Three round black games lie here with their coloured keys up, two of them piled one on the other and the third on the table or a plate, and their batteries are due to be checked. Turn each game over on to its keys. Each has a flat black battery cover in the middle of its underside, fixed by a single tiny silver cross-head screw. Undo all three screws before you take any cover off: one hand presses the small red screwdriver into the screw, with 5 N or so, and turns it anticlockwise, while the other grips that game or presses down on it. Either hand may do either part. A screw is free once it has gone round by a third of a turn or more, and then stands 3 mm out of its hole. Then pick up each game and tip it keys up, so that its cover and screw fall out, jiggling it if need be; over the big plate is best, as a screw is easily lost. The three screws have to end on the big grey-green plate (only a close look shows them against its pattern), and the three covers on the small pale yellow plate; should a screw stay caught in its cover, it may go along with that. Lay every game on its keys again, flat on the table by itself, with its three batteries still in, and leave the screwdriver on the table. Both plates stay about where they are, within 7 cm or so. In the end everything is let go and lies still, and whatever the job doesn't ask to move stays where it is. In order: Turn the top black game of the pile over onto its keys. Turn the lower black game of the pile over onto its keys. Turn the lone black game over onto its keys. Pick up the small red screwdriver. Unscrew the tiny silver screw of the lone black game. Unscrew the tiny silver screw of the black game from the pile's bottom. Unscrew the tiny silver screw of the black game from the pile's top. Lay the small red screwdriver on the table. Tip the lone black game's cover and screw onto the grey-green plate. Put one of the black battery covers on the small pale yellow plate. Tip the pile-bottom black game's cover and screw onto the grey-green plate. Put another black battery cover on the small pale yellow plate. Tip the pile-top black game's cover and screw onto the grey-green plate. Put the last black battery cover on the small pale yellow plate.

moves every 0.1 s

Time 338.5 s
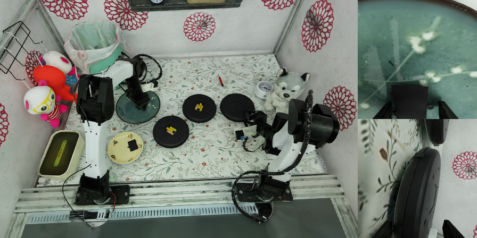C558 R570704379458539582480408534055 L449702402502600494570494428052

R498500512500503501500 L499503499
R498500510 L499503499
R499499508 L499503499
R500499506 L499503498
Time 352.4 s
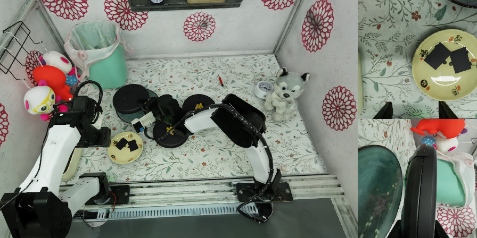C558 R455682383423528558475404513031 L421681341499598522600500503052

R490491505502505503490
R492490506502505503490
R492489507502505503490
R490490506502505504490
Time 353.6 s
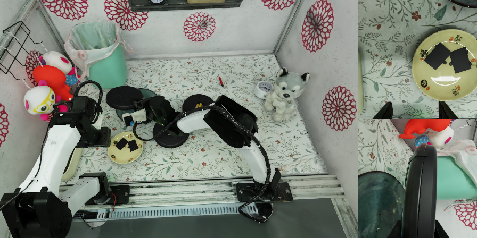C558 R447681382423526558503411545031 L421681341499598522600500503052

R499492504437519551490
R499492504436519553490
R499492504435519553490
R499492504434519554490
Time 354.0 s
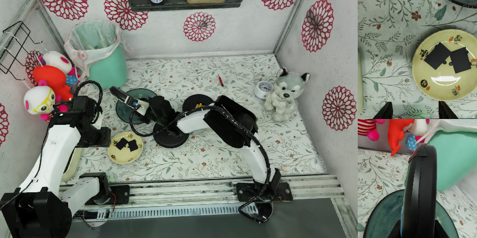C558 R446678383421525556546464581031 L421681341499598522600500503052

R499491504434520554490
R499491504434520554490
R499491504453515540490
R499491504472511526490
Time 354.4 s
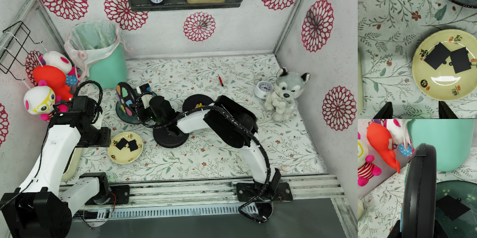C558 R447676384420523556560534572031 L421681341499598522600500503052

R499491504487507514490
R499491504495506508490
R499491504498505505490
R499491504500504504490
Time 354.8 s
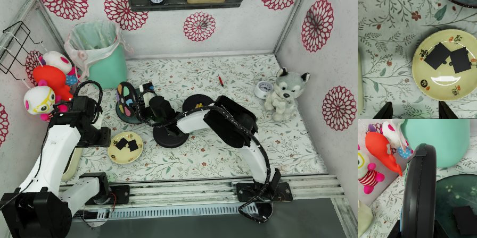C558 R447675385421523557560545566031 L421681341499598522600500503052

R499491503501503503490
R500493503502502502490
R500495502
R499496501
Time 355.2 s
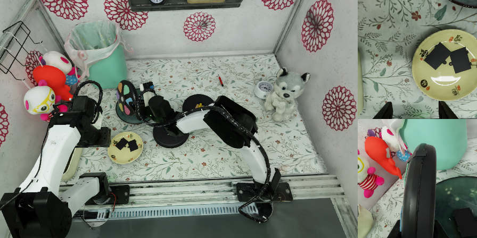C558 R447674386422521559561546564031 L421681341499598522600500503052

R499497500
R499498500
hold
hold
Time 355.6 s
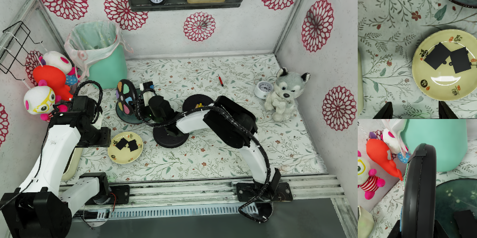C558 R447673386422520559560546565031 L421681341499598522600500503052

hold
hold
R500500499519496484490
R500500499537492470490
R500500500552489458490
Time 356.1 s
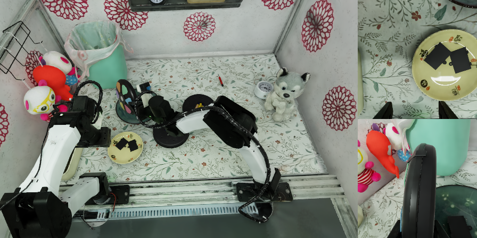C558 R447674385422521559562523575031 L421681341499598522600500503052

R500500500559487452490
R500500500563486449490
R500500500564486448490
R501501499565486447490
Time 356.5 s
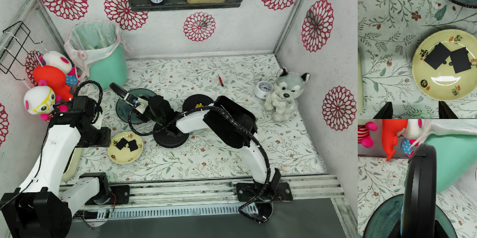C558 R446676384423522560544450575031 L421681341499598522600500503052

R501501499565486447490
R513502499548489460490
R525502499531492472490
R539502498516495482490
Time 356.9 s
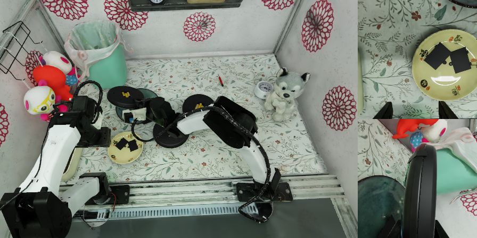C558 R449683382424526560507412547031 L421681341499598522600500503052

R548495498509496489490
R552481501508498494490
R536475501506498499490
R534478498505498499490
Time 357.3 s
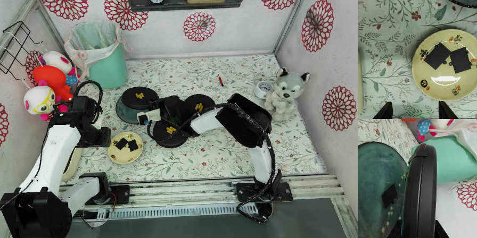C558 R463683383427530561498409542031 L421681341499598522600500503052

R536484495504497499490
R546491493503497496490
R540491497502498497490
R539488498503499498490
